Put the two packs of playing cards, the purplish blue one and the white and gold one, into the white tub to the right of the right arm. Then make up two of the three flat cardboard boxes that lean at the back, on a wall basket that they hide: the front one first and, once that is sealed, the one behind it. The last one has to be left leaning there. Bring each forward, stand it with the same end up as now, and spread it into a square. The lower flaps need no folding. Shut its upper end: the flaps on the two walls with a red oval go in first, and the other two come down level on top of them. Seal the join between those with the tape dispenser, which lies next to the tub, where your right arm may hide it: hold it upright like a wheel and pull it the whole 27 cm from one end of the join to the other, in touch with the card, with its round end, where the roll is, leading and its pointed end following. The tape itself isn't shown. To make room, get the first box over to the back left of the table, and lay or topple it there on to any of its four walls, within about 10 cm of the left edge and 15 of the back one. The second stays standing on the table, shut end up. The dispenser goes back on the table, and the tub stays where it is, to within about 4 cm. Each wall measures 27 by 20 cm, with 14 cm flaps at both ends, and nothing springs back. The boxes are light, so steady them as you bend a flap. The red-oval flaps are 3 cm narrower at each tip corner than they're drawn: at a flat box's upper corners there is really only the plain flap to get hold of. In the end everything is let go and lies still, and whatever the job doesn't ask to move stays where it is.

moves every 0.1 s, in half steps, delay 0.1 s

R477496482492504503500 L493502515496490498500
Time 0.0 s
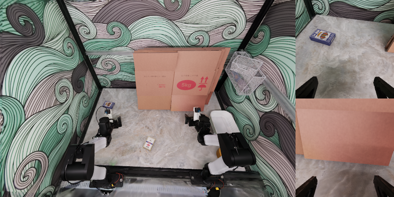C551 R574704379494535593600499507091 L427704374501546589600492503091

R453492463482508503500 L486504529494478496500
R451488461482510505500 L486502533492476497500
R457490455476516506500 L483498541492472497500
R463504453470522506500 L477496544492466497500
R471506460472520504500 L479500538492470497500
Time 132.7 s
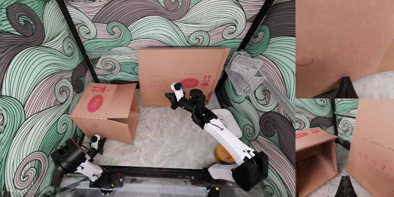C551 R521639372431518570571501570000 L415718340545525586589498454000

R593522485504526500500 L486500531498490506500
R593524485502524500500 L486502531498488506500
R593526485502524500500 L484502531498486506500
R593528485502524500500 L484502533500484506500
R591532483502524500500 L483502537500480506500
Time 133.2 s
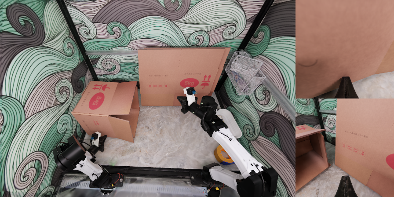C551 R539644371444518581582501557000 L415717344543525587590498456000

R589532482502522498500 L483500541500478506500
R587530482502522498500 L481496543500476506500
R557520486504514498500 L480494556500472506500
R527514488 L478492564500468506500
R505508492 L477490574502464506500
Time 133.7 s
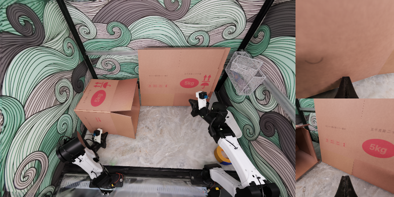C551 R556648369458518589590501543000 L416717351537526589593497462000

R499506492 L470486580504462506500
R499508490 L464484587504460506500
R499508490 L460482589504458504500
R499506492 L460484587504458504500
R498498494 L460486585504458504500
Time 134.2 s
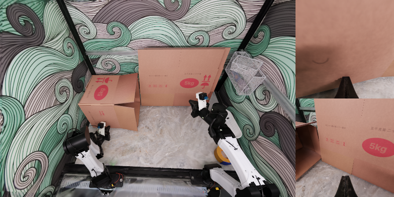C551 R556650368457518589590501543000 L417716364526527593597498474000

R500496498 L462490583504464502500
L464494581502468502500
L466496557500476502500
L470498552500480502500
L475498548500484502500
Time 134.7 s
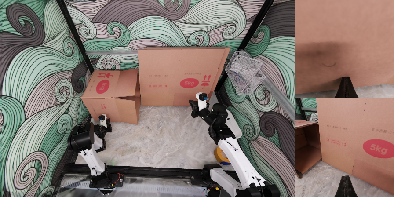C551 R555649368456517588590499544000 L415714377514526596599499485000

L478498552500486502500
L481502539500488502500
L482502533500490502500
L484504531500490500500
L486502533502490502500
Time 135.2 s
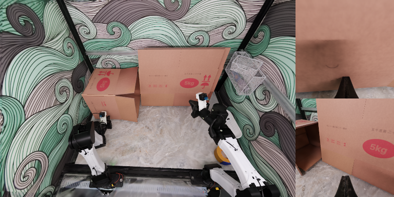C551 R555649368457517588590499544000 L414713383512526596599499488000

L486502533502492502500
L488504531500492502500
L488504531500492502500
L490504529500492502500
L490506523500492500500
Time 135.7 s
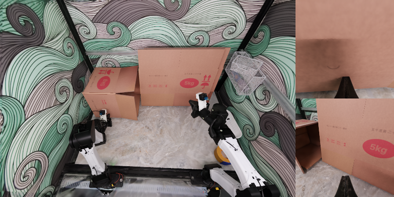C551 R555649368457517588590499544000 L413712387511526596599500489000

L489506517500492500500
L491508515500494500500
L491508513500494502500
L491508513500494502500
L489508513500492502500
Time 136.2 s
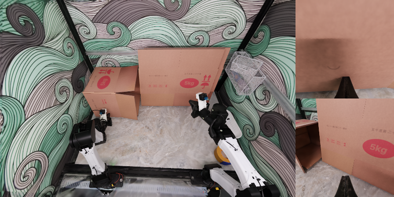C551 R555649368457517588590499544000 L413712388511526596599499489000

L491506511500494502500
L492506507
L494506502
L496506500
L498506498
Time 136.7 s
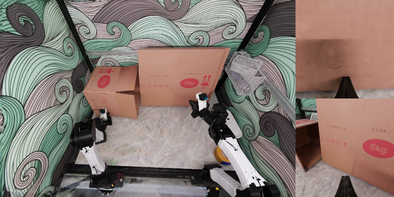C551 R555649368457517588590499544000 L412713390509526596600500491000

hold
L502486500
L502480502508502499500
L502480502508502499500
R516500521500500502500 L503458484508502501500
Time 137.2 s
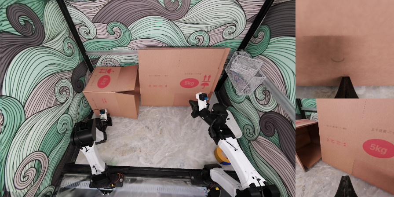C551 R555649368457517588590499544000 L411715389507529595600500493000

R531498542502502504500 L506434466508502501500
R540494561 L506414449508504501500
R524482548506498504500 L505432460506504500500
R523464544514494503500 L503444464
R529456544518494503500 L505458462496504496500
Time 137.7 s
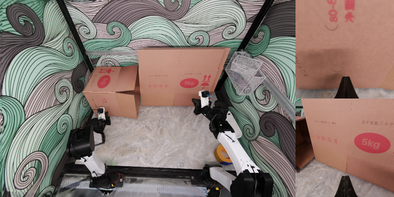C551 R563654376460521589592503540000 L413701385507521597600502492000

R542460555518494503500 L509444455496504496500
R529468544514494503500 L506456466
R527472540514494501500 L506458473498504496500
R533470538516494501500 L508462477496506494500
R547472547516494501500 L510442477500506494500
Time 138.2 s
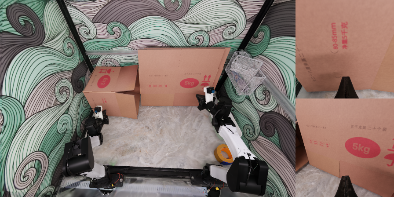C551 R572653384461516590592504539000 L414688380509518598600502491000

R537474537514496501500 L507444483502504496500
R535478536514494499500 L505434492506504498500
R538478533514492499500 L506432496504506496500
R553482538514494499500 L508418493506506496500
R542486531512496499500 L506428494506506498500
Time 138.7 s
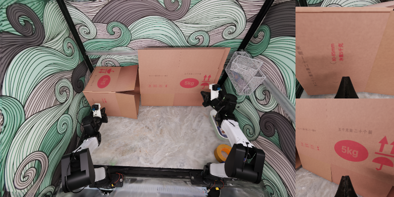C551 R582654391462513591592504538000 L416676377512514598599501488000

R540490525512494499500 L508428493508504497500
R544488525514492497500 L508432493506506496500
R556490530514494497500 L509418491508506495500
R546492525512494497500 L508426493508506497500
R541496519510494497500 L510424495508506497500
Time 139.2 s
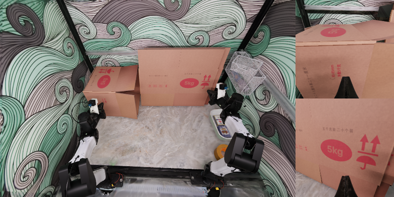C551 R595657396463510592593504537000 L417661377515507599599500485000

R545496517512494497500 L512426501508506497500
R560500520512494495500 L514412505510508495500
R547500517510494495500 L510426501510506497500
R521494513508494495500 L517426511510510495514
R497486508508492495500 L522428523510512493508
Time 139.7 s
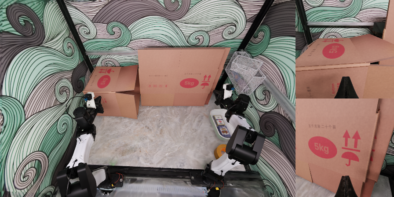C551 R606660398464508593593503536000 L418647379517500599599500483001

R491482509508492495500 L525416534512514493505
R493484509508494495500 L518440529508510495500
R493486509506494496500 L521452535508510493507
R495490508504496498500 L523454544507512491507
R494498506 L528442560511516489505
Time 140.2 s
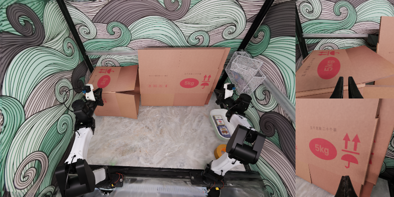C551 R606658398462506592593501538000 L421635385523493597597498477011

R496504504 L519446543512512493500
R498504502 L523442540516512493508
L529440546518514493508
L536432562519516491505
L527448544516514493500
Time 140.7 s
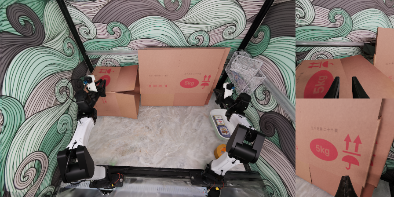C551 R606658399461505592592500539000 L426627396529486595595494469021

L529452542516514493509
L535448546515516491509
L544442561519520491505
L535458544514516493500
L537466541513516491510
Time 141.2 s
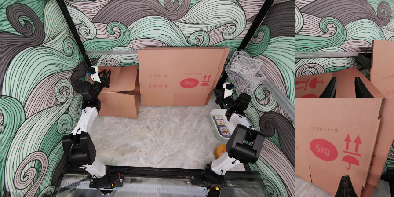C551 R606658399461505592592500539000 L432619408537477590591492460030

L543466545515518491510
L556458558519520489505
L543472543513516491500
L547480539511516491511
L551476538513516491511
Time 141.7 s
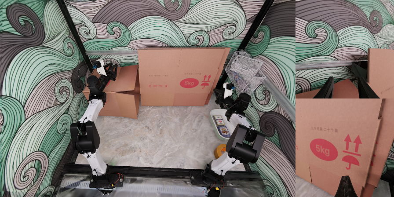C551 R606658399461505592592500539000 L441616419545468583586490450042

L564470548517520489506
L551484536511516491500
L553490534506512494500
L556486532506510496500
L565478535508510495500
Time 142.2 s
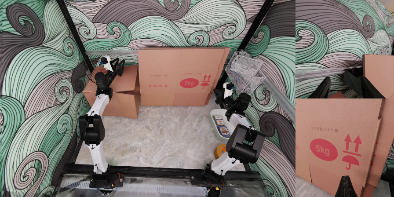C551 R606658399461505592592500539000 L452612427551459576580490441050

L556492532502508496500
L544508533496502496500
L530512534492498497500
L526508532494496496500
L526506530494496498500
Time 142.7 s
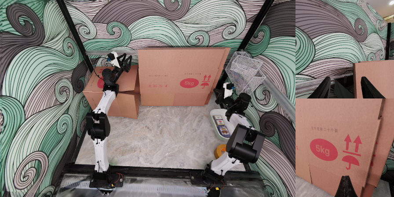C551 R606658399461505592592500539000 L464608430555454570576492435050

L522510528492496499500
L516514527492496501500
L514516525492496501500
L514516525494496502500
L514516523494496502500
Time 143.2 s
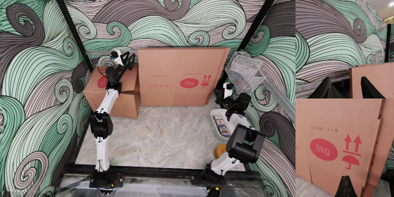C551 R606658399461505592592500539000 L468606432554453570575490435050

L514516523494496502500
L510518521494496502500
L505518518494494502500
L501518516494494502500
L499518516494496502500
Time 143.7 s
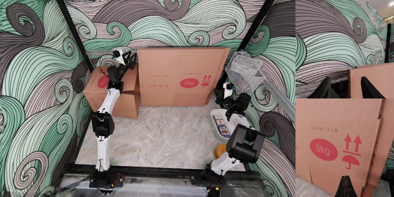C551 R606658399461505592592500539000 L471606434555453570575490435050

L499518514494496502500
L499516514496496502500
L499514512
L499510510
L500506506
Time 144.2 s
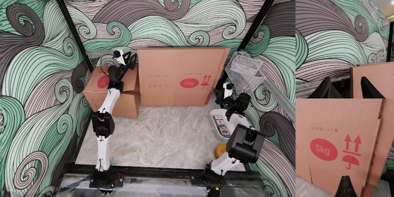C551 R606658399461505592592500539000 L471608435554455571576489436050

hold
L500494496
L500494496
L500496496
L500496496
L500496496
L500496496
L500496496
L500496496
L500496498
hold
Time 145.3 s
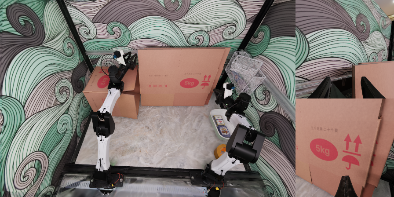C551 R606658399461505592592500539000 L471608436554456572577489436050

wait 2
L516498503500500500505
L534496506500500500505
L532496506
L535508514
L528522524492496501500
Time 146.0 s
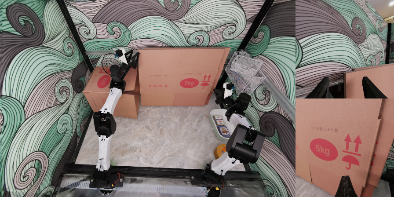C551 R606658399461505592592500539000 L475604434554453569575491435054

L524528528490496501500
L518530527490496501500
L516526523490496503500
L514522521492496503500
L515518519494496502500
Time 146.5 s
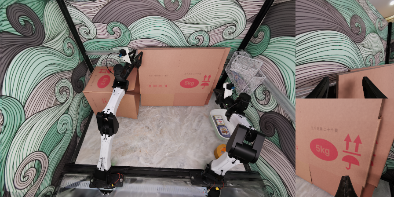C551 R606658399461505592592500539000 L480605435554453570576490435054

L519520519494496500500
L522524521492496501500
L518526521492496503500
L510526521492498503500
L501526520492498503500
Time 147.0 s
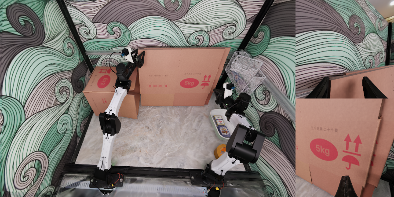C551 R606658399461505592592500539000 L483604436553453570576490436054

L499526518492498503500
L499526516492498503500
L499524516494498502500
L497522514494498502500
L499518512
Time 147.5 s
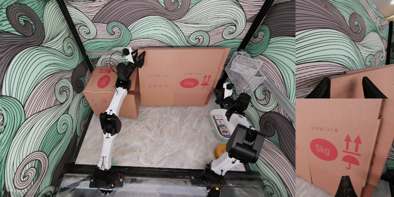C551 R606658399461505592592500539000 L484606437554454571576490436054

L498510506
hold
L498496498
L498496498
L498496498
L500496498
L500496498
L500496498
L500496498
L500496498
L500496498
L500496498502500500460
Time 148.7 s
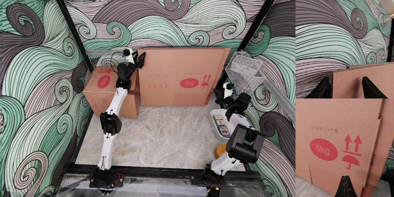C551 R606658399461505592592500539000 L484608438554456572576489437054

L500496498502500500460
L500496498502500500464
L496500502502494500469
L496500502502494500469
L496500504502494502469
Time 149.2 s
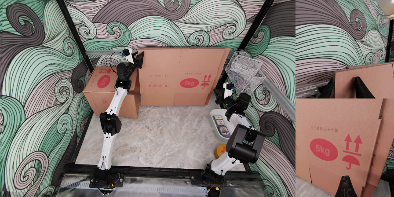C551 R606658399461505592592500539000 L484608438555456571575488435031

L500488478502508506490
L505476452501522510490
L507470429501538514490
L516462413499552518490
L521460400503558520473
L522464392504562522476
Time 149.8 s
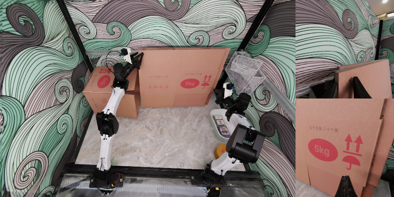C551 R606658399461505592592500539000 L484606431566458563565489425023

R497500514 L522468380504560522479
R492502529 L523470370503558520481
R492504533 L522474380503550516483
R495514538 L519476378503544514485
R499518538 L515480379503538512487
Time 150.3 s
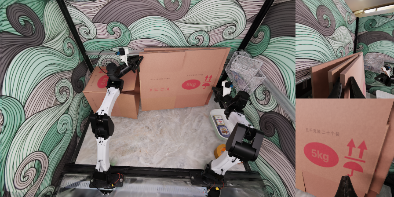C551 R604657402460504591591499541000 L486603416584464541542495410012

R499516540 L514484381501534512489
R497514540 L511486379501526510490
R497516542 L512486381501520508491
R499516540 L512486383500516506492
R500514526496496502500 L516482387500514504493
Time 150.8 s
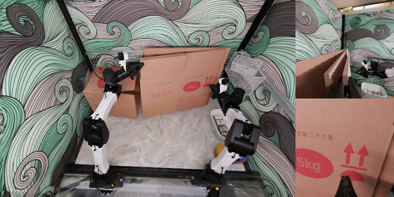C551 R602657410459504591591498541000 L488602397590468530530497405007

R501510510496488502500 L516480391498510502494
R500508500496486502500 L513478407496508500494
R496506494496480502500 L519474396494510500494
R493508490496476502500 L520472390492510501494
R495512490494478502500 L515474401492510499494
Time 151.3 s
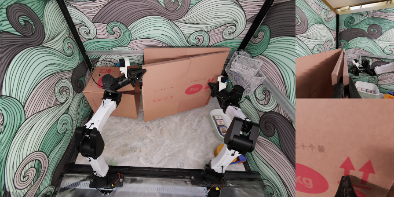C551 R600656412454504589589498546000 L491602383590468529530498405006

R489512487494474502500 L515474395492510499494
R481508485496474500500 L518472384492514499494
R481508485498476500500 L518472384492516499494
R475504482498474500500 L521468374492518499494
R467500482500472500500 L524470364492522499494
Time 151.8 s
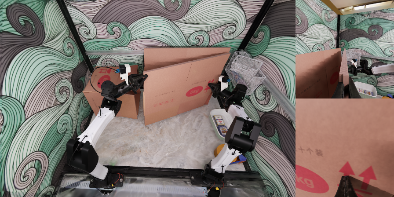C551 R599655409443505582582500557000 L493601372588469536536495407006

R467498482500474500500 L525472370492524497495
R452496479500472500500 L524472362494528496495
R440494474500470500500 L526476360494528496495
R440492476502472498500 L523476368496528496495
R419486468502470498500 L520476360496530496495
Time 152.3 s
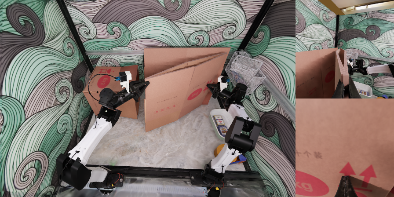C551 R595655407435506576576501565000 L495600358587469539539493408006

R405480461502468500500 L518478356498530496495
R417478462502474500500 L517480374498530496495
R409474454504472500500 L515480377498530496495
R404472451506472500500 L512484383498528496495
R396472447504470500500 L508490385498526496495
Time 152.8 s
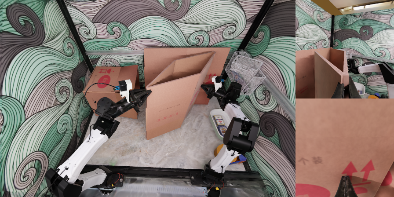C551 R583654404428506569569502572000 L497600343587469537537493407006

R388472446504466500500 L504488385498526494495
R388470446506466500500 L503490398498526494494
R392472444506466500500 L501494406498524494494
R394474441506466500500 L502498414498524496494
R395474439506466500500 L502502420500524496494
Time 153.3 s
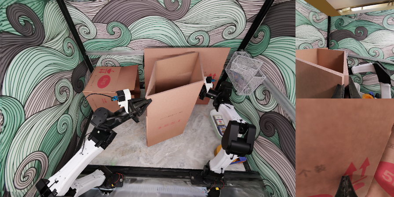C551 R565652399419507558558503581000 L497600331588468536536493407006

R397472435506466500500 L502504422502524498495
R405472437506468500500 L505506423502522498494
R428474445508474501500 L505502433502522498494
R458480447508482501500 L507506429502522498495
R480484449506488502500 L507510427504522498494
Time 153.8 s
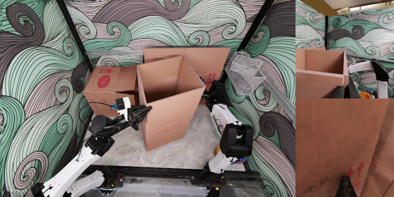C551 R549650393411507546546502589000 L497602324588468535535495407006

R486486449506492502500 L509512425504522498494
R487484457506492502500 L507508435502522498495
R493484460506494502500 L508506441502522498494
R498484466506494502500 L506506445502520496494
R500486468506496502500 L506506445502520496494
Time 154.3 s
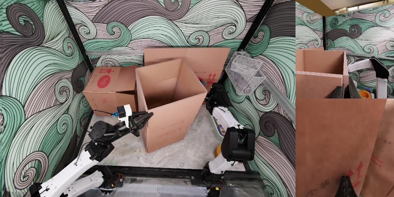C551 R548650388411507545546502589000 L498605318588467533535499406006

R502484468506496502500 L506504447500520496494
R504486470506498502500 L506504449500522496494
R506488470 L506506449500522496494
R506490473 L507506451500520498494
R504492478 L507506457498520498494
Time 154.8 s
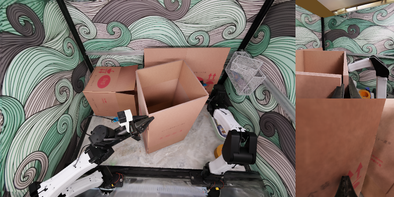C551 R549649386412506546546501589000 L498606315588466532535501406006

R501494482 L505504462498520498494
R501496482 L504504466496520498494
R501496482 L504504466496522498494
R501498482 L504504468496522498494
R499498484 L504504468496522498495
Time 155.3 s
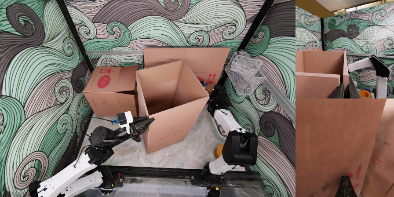C551 R549648385411505546546500589000 L499606314588466532535502406006

R497498488 L504504468496520498495
R498498496 L506502472496520498495
R498500500 L506500473496518500495
L508500475496518500495
L508500475498518500495
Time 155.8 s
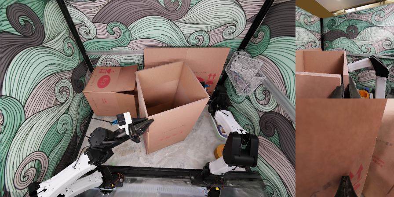C551 R550648383411505545545500589000 L498606313588465531534501406006

L508500475498516500495
L508500475500516500495
L506500477502514502495
L507500481502512502495
R500504502 L505500486502508502495
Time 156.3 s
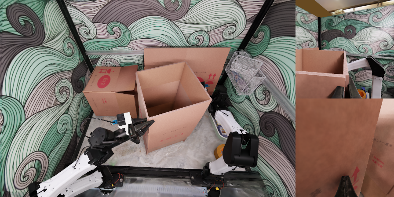C551 R550647383411504545545499590000 L499606311590466528529500404006

R500504502 L501498492
R500504502
R500504502
R500504502
R500504502 L498498504
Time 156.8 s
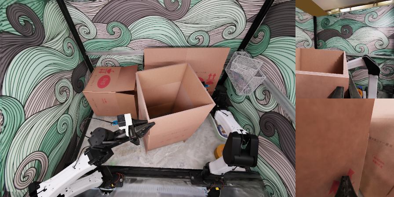C551 R550647383411504544544499590000 L499607309591466524525500403006

L498498504
L498498504
L498498504
L498498506
L498498506
L496498506
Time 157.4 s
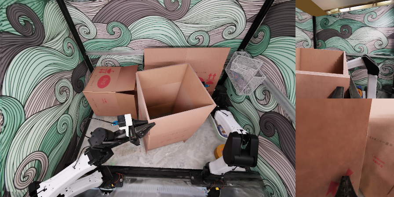C551 R550648383411505545545500589000 L500607309591466523525501403006

L496498506
L489500513
L481502517
L473506522
L470508526
L478508524500494498518
R504500502 L483510521500492498518
R504500502 L489508521502488498515
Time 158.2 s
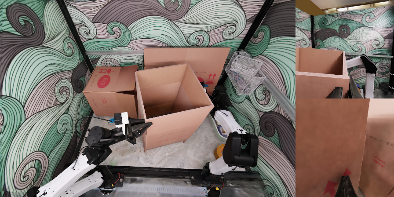C551 R549648383411505545545500589000 L497606309592467518519500402015

L488510533502480498500
L489512541502476498500
R500500500 L500500500500500500500
L500500500500500500500
hold
